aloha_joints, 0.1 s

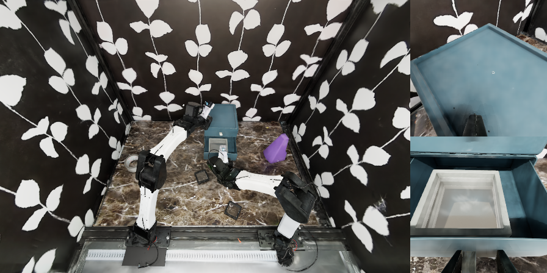R joints 51 101 58 -2 45 32, 363 -46 119, 86 -6 -50, -5 -100 3, 36. L joints -22 122 111 -17 16 10, 554 19 236, 66 -59 -46, -67 -75 0, 0. Camera -113 52 907, 62 -1 -78, 0 -100 1
[-0.383, 2.137, 1.938, -0.293, 0.276, 0.174, 0.00, 0.893, 1.763, 1.017, -0.029, 0.785, 0.560, 0.38]

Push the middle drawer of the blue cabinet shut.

[-0.382, 2.147, 1.920, -0.351, 0.268, 0.170, 0.00, 0.783, 1.905, 1.147, 0.164, 0.722, 0.391, 0.38]
